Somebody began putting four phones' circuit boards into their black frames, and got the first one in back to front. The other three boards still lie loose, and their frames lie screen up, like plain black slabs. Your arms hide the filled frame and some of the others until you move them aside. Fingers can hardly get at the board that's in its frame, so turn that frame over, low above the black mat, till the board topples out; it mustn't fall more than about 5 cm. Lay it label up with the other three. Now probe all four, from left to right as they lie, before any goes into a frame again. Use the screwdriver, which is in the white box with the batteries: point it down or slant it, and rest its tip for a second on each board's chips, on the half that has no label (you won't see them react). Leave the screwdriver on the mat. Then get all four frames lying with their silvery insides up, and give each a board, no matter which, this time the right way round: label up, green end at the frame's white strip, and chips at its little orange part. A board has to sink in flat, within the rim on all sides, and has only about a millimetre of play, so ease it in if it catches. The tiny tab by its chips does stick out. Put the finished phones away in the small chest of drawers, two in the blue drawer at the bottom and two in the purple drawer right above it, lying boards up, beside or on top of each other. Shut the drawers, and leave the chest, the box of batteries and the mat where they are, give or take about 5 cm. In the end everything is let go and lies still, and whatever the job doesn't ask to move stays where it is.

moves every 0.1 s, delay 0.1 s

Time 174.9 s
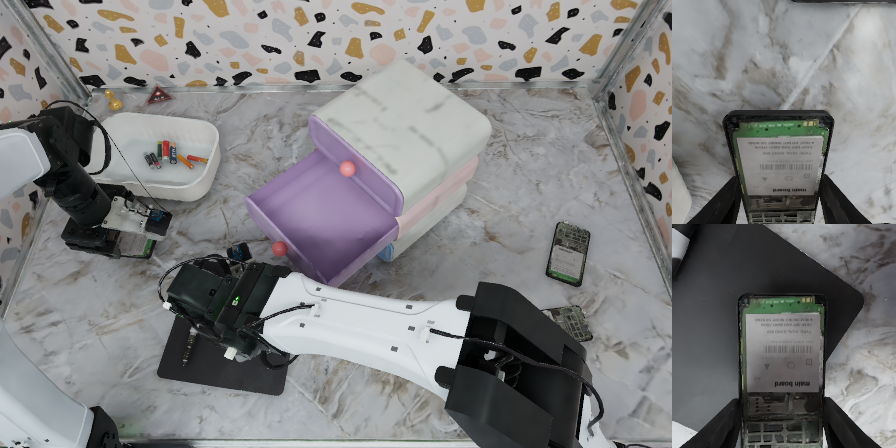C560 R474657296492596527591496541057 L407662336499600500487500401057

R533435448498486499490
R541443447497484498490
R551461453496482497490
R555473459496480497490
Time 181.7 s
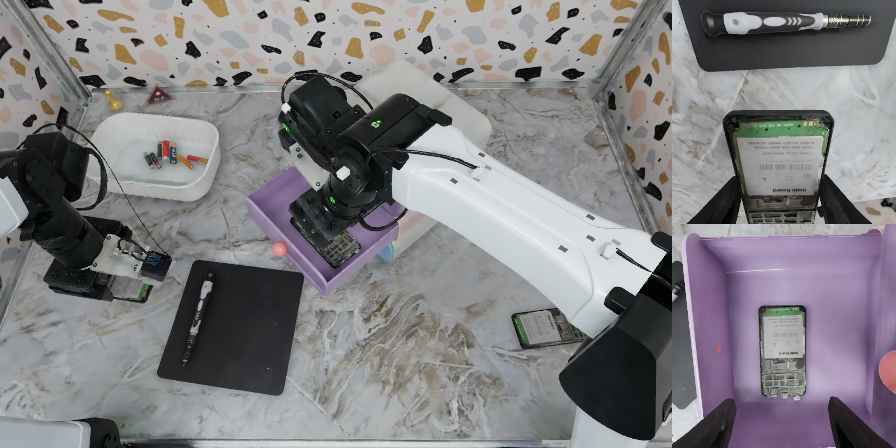C560 R496631327480594527577498563066 L417649310499600498481498402057

R532472458502532499523 L542472432497501501490
R552473450503544501512 L549479442499500500490
R565477447504551501500 L554485450501498499490
R572490451503556502500 L563494462502496498490
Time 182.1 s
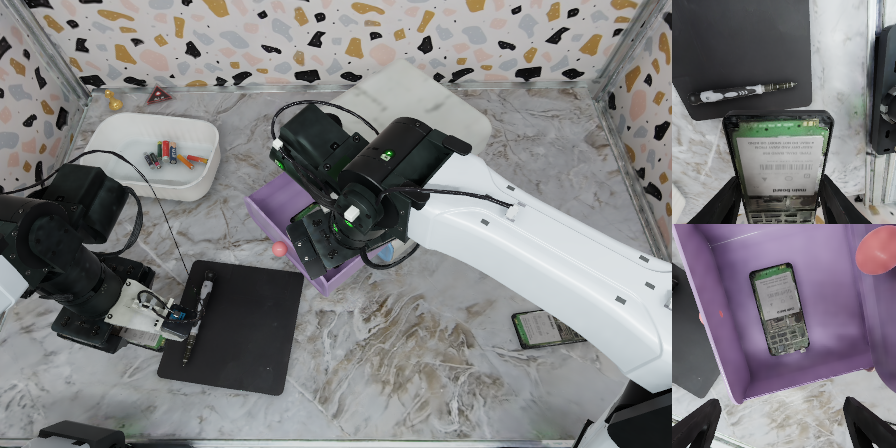C560 R506625312492594532594496534088 L436640291499600501469500405057

R574500456502559501500 L571500471503495496490
R574511465502560502500 L576508482502493495490
R574516471502560503500 L581513491503492494490
R573523480503559504500 L584518502503493493490
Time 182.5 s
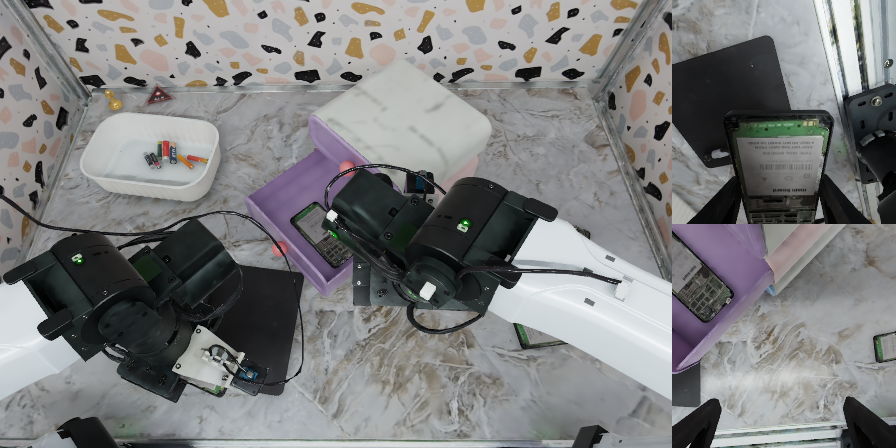C560 R523628301507594532599497486088 L455642281498600500461500408057

R572526487505558505500 L587519509505494491490
R571531497506556504500 L586522515505495491490
R567535504507553504500 L584524517504497492490
R565538512507549504500 L579526520503498493490
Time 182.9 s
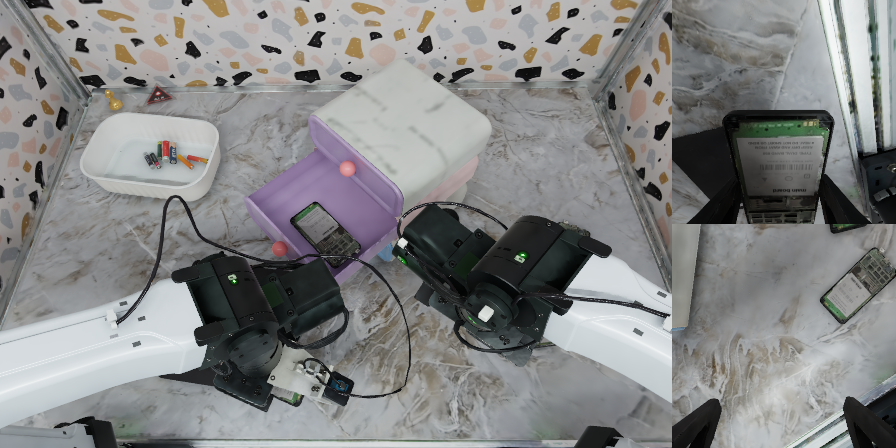C560 R549641297523595523570500429088 L481654281497600500461498408057

R563541517508545503500 L574527522503500493490
R560540518507540502500 L561525520503500494490
R556540519507535501500 L551523517503500494490
R544537515504526499500 L535519512503500495490
